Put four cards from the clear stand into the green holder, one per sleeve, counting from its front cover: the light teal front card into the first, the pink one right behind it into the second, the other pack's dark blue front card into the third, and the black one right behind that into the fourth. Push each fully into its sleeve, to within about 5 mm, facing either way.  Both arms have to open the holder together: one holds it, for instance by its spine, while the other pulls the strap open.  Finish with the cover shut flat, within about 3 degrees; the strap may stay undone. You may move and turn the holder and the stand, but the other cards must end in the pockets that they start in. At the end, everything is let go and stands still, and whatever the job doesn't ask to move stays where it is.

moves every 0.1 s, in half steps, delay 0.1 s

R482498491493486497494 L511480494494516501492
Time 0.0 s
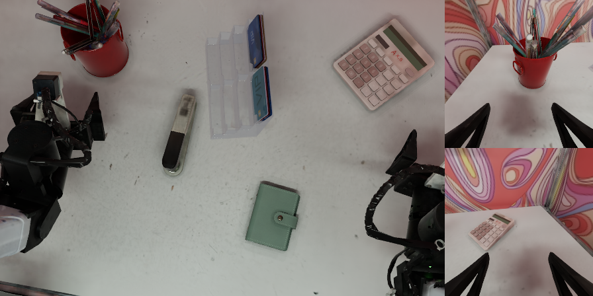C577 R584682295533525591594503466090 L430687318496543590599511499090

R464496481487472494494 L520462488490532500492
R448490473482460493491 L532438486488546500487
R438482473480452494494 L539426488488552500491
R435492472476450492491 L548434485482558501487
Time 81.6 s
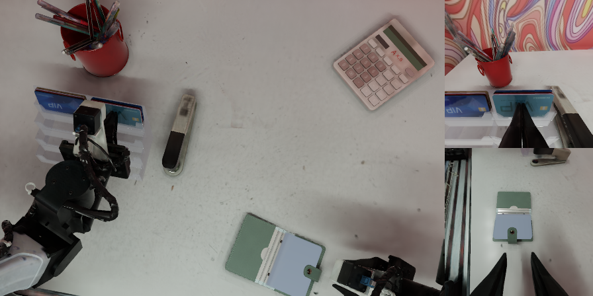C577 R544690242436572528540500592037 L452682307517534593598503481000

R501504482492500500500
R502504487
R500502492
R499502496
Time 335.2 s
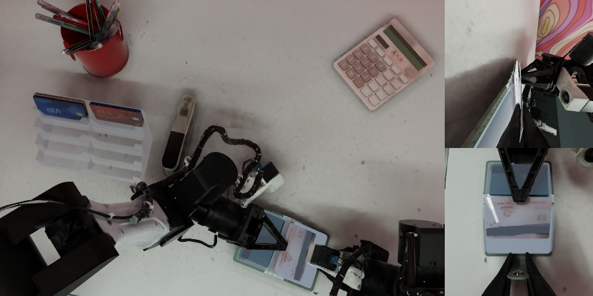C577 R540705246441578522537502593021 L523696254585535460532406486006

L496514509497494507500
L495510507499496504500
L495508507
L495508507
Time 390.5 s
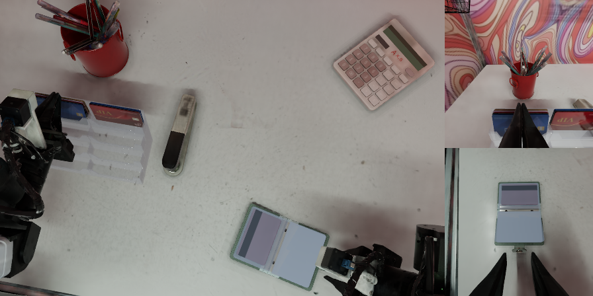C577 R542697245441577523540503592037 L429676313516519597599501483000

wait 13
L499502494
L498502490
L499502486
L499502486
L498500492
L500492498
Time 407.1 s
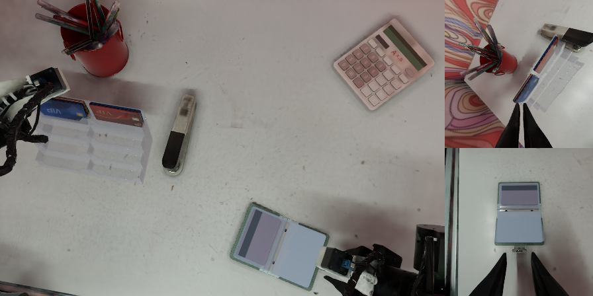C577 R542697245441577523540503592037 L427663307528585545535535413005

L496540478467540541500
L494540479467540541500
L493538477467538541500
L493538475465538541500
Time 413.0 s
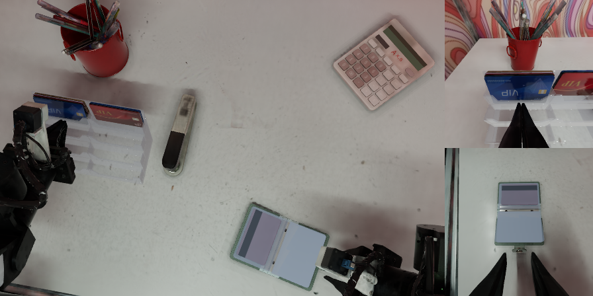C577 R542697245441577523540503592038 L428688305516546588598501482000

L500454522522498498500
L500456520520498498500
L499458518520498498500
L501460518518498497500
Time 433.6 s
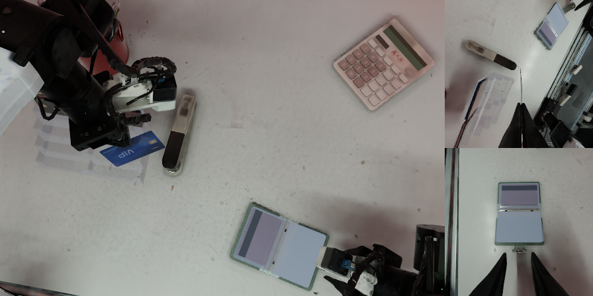C577 R542697245441577523540503592038 L462663289529592474526466410000

L592524448447458478500
R493520503 L592522450449458477500
R483540507 L594520451451460477500
R483548507 L595516453450458475500
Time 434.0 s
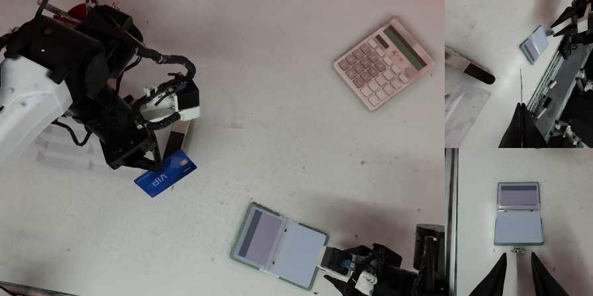C577 R541698245441577523539502592038 L474666280541583462539446425000

R489544508 L595512455452458475500
R499522516506504499500 L595506455454458472500
R501510514506504499500 L596498457458458471500
R502506508504502497487 L594494459461460469500
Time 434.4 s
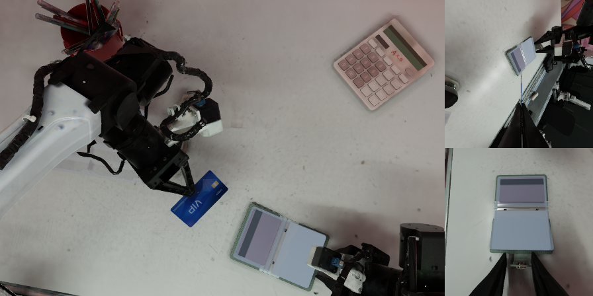C577 R539704246440577523539503592038 L488672271556569454548428450000

R500506502502502498487 L593494464466462470500
R502508498500502498480 L588504471470466471500
R502508498500502498487 L583512478472470473500
R502506498498502498479 L577520485479476474500
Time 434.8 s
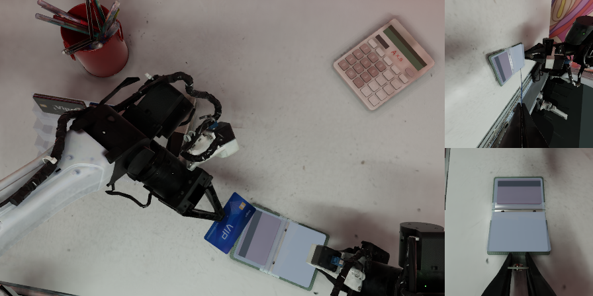C577 R539704246440577524539502592021 L497676264567559455550419469000

R502506498498502498479 L573526490483480475500
R502506498500502498480 L564530496490486478500
R502506498 L555534500492492479500
R502504498 L543538502495496483500
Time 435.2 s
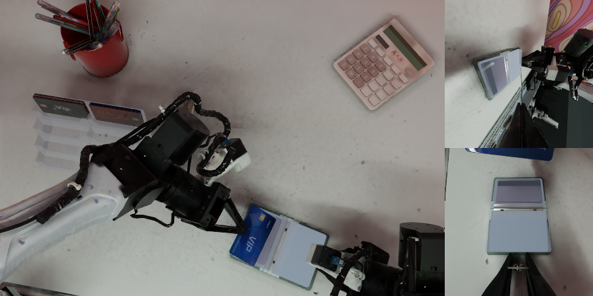C577 R539704246440576524540502592021 L505683260574552458548415480000

R502504498 L529524503495498487500
R504504497 L522520500498502488500
R504504497 L520518498500502488500
R504504497 L517526495498504490500
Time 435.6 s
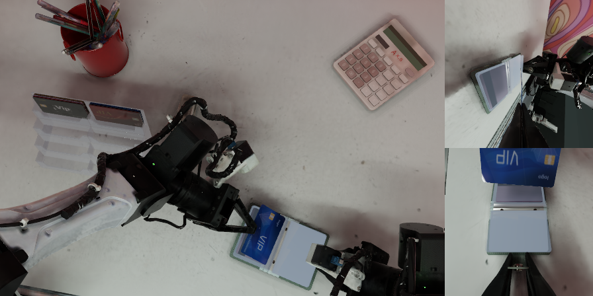C577 R539704246440576524540502592021 L509687261577549460546413482000

R504504497 L513528491497504493500
R504504497 L511524494498504492500
R504504497 L511522494498504492500
R504504497 L509524492499504494500
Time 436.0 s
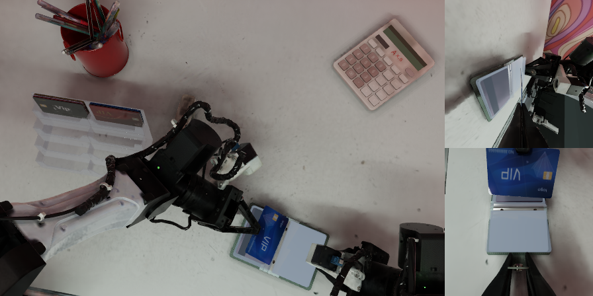C577 R539704246440576524540502592021 L511691260578548460545413483000

R504504497 L509524492499504494500
R504504497 L507520493499504494500
R504504497 L505516495499504494500
R504504497 L503512495499504496500
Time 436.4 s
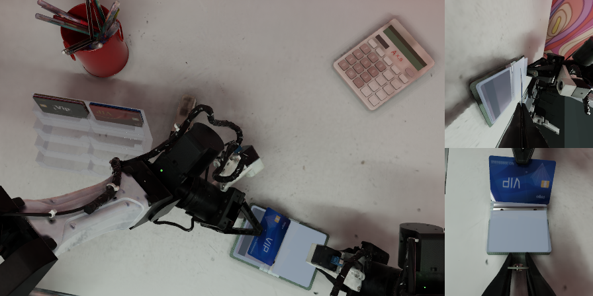C577 R539704246440576524540502592021 L512692260578548460545412483000

R504504497 L501510494499504496500
R504504497 L501510494499504496500
R504504497 L501510494499504496500
R504504497 L501510494
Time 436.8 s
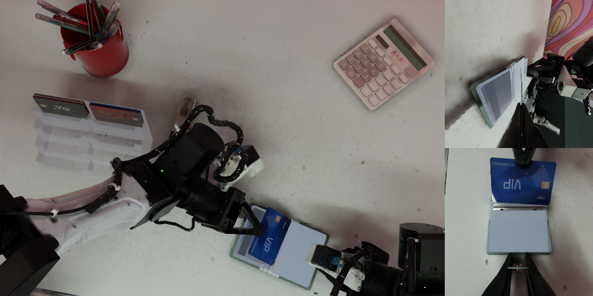C577 R539704246440576524540502592021 L512693260578548460545412482000

R504504497 L501504494
R504504497 L501498496
R504504497 L502496498
R504504497
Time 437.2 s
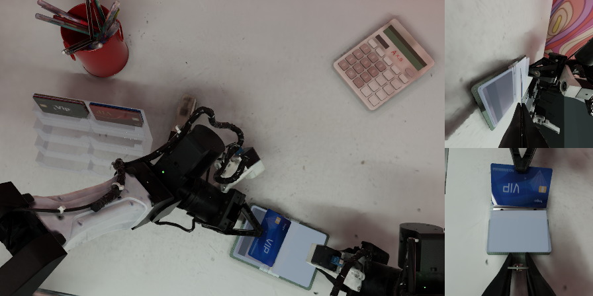C577 R539704246440576524540502592021 L512694259578547459544412483000

R504504497
R504504497
R504504497
R504504497
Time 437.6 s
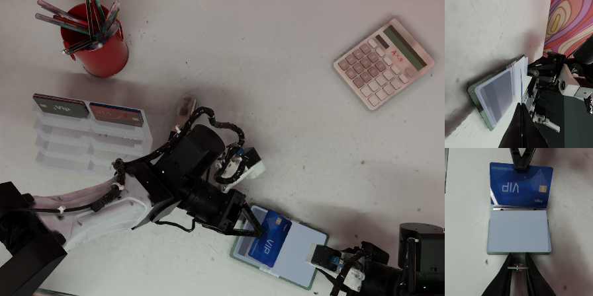C577 R539704246440576524540502592021 L512694259578546458543411482000

R504504497 L506506497
R504504497 L509510496
R504504497 L513512495
R504504497 L514512497
R504504497 L514510499
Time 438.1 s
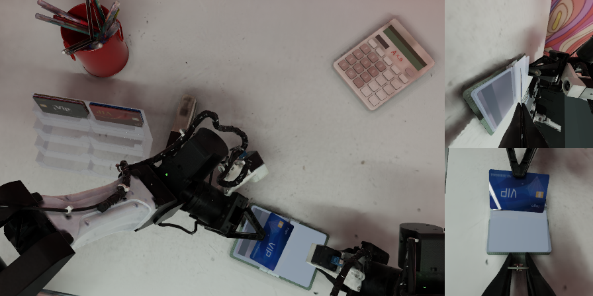C577 R539704246440576524540502592021 L513695258578546457542411481000

R504504497 L511506504
R504504497 L507508505
R504504497 L503510507498494502500
R504504497 L502510508498494502500
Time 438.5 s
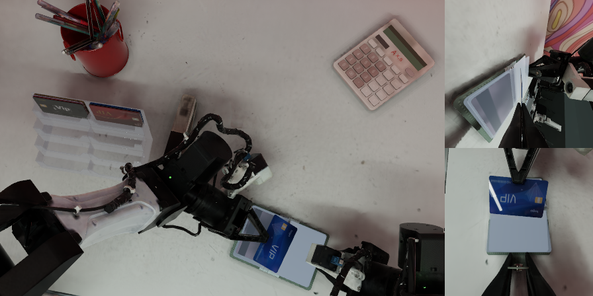C577 R539704246440576524540502592021 L514696257578545457541411481000

R504504497 L501508506499494504500
R504504497 L499508504497496505500
R504504497 L499508504497496507500
R504504497 L499508504497496507500
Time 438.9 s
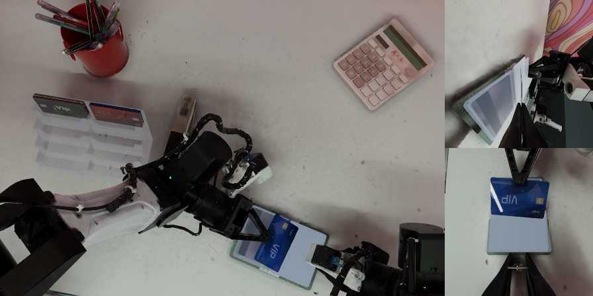C577 R539704246440576525540502592021 L515696257578545457540411481000

R504504497 L499508504497496507500
R504504497 L499506504497496505500
R504504497 L499506504499496504500
R504504497 L499506504
R504504497 L499504504
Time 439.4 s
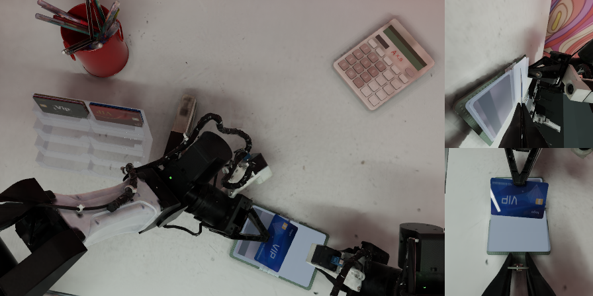C577 R539704246440576525540502592021 L515696257578545457541411482000

R504504497 L499504504
R504504497 L499504504
R504504497 L498502502
R504504497 L500502502
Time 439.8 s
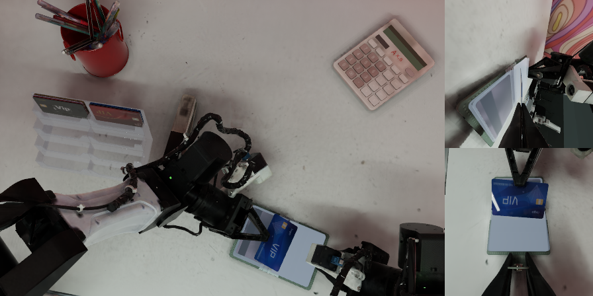C577 R539704246440576525540502592021 L515697258578545457542411483000

R504504497
R504506497
R504504497
R504504497 L500502500
R504504497
R504504497
R504504497
R504504497
R504504497
R504504497
R504504497
R504504497
R504504497
R504504497 L496496503
R504504497 L493492503
R504504497 L489494506
R504504497 L487496505
R502504498 L487498505
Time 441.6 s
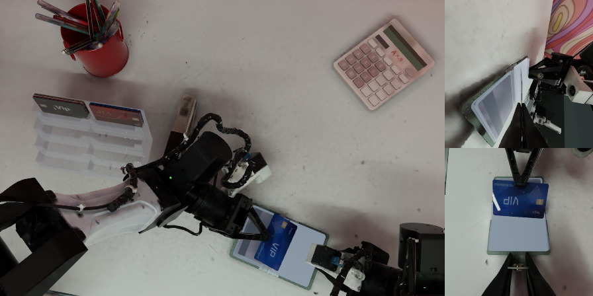C577 R539704246440576525540502592021 L515697258578546458542411482000

R504504497 L489500504
R504504497 L490500502
R504504497 L492500500
R504504497 L492500500
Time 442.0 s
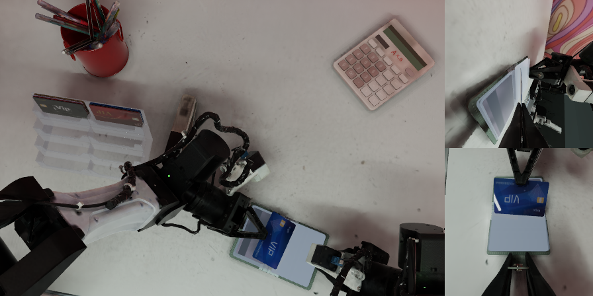C577 R539704246440576525540502592021 L514697259578546458542411482000

R502504498 L492500500
R502504498 L492500500
R504504497 L494500499
R504504497 L498496498
R504504497 L502492498
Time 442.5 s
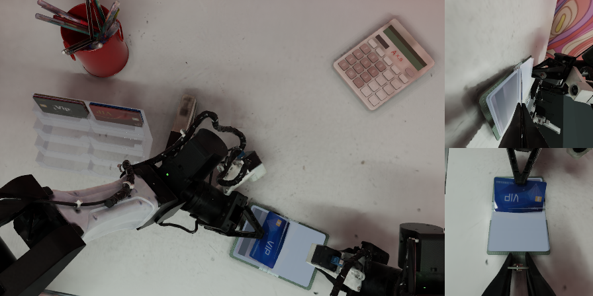C577 R539704246440576525540502592021 L513698259577547458545412484000

R502504498 L504490499503502495500
R502504498 L504492499
R502504498 L504492499
R502504498 L504492499
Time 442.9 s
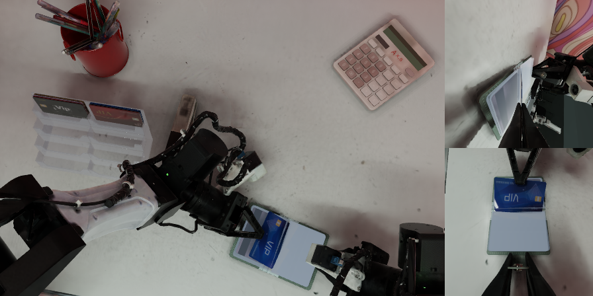C577 R539704246440576525540502592021 L512698259577547458544412483000

R502504498 L502492500
R502504498 L502492500
R502504498 L502492500
R502504498 L502492500
R502504498 L502492500
R502504498 L502492500
